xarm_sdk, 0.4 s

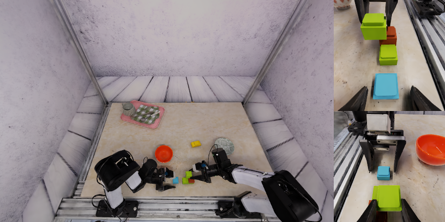R 155 -82 67, -3 89 -46, 100 4 1, 31. L 133 24 17, 1 -88 -47, -100 -1 0, 59. Camera -95 51 895, 65 1 -76, 1 -100 0
right.set_servo_cartesian([154.9, -81.8, 67.2, 178.8, -62.6, 93.5])
right.set_gripper_position(296)
left.set_servo_cartesian([133.4, 24.1, 16.7, -179.5, -61.7, -90.0])
left.set_gripper_position(571)

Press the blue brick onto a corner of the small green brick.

right.set_servo_cartesian([155.1, -81.8, 67.1, 178.5, -62.6, 93.7])
right.set_gripper_position(0)
left.set_servo_cartesian([138.4, 21.5, 17.7, -178.5, -61.8, -90.3])
left.set_gripper_position(0)
